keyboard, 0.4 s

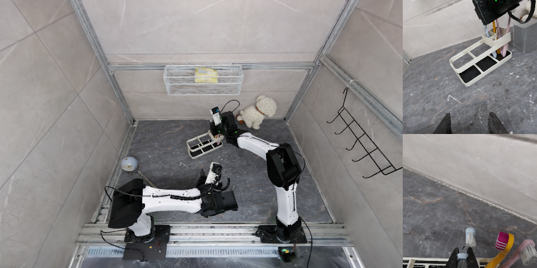R 59 690 669, -45 43 78, 87 0 50, 9. L 19 677 348, -10 29 95, 94 33 -1, 33. Camera 877, 0 76 65, 100 1 0

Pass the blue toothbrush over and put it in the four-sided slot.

R> f11 s1 x9
